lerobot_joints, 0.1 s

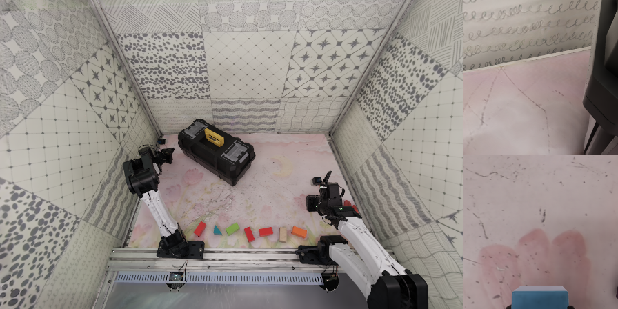R joints 6 45 21 -29 2 2, 222 -287 74, 58 2 -81, 4 -100 1, 28. L joints 29 125 66 33 45 18, 512 456 75, 90 -31 -31, -31 -95 3, 0. Camera -151 56 895, 61 4 -79, 4 -100 -2
{"right_j1.pos": 6.2, "right_j2.pos": 44.9, "right_j3.pos": 20.9, "right_j4.pos": -29.3, "right_j5.pos": 2.1, "right_j6.pos": 1.5, "right_grip.pos": 30, "left_j1.pos": 29.4, "left_j2.pos": 125.5, "left_j3.pos": 66.0, "left_j4.pos": 33.5, "left_j5.pos": 45.1, "left_j6.pos": 17.8, "left_grip.pos": 0}

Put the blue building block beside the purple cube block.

{"right_j1.pos": 5.2, "right_j2.pos": 46.1, "right_j3.pos": 12.7, "right_j4.pos": -19.1, "right_j5.pos": 2.4, "right_j6.pos": 2.6, "right_grip.pos": 18, "left_j1.pos": 29.5, "left_j2.pos": 137.9, "left_j3.pos": 83.1, "left_j4.pos": 25.0, "left_j5.pos": 63.7, "left_j6.pos": 22.0, "left_grip.pos": 0}
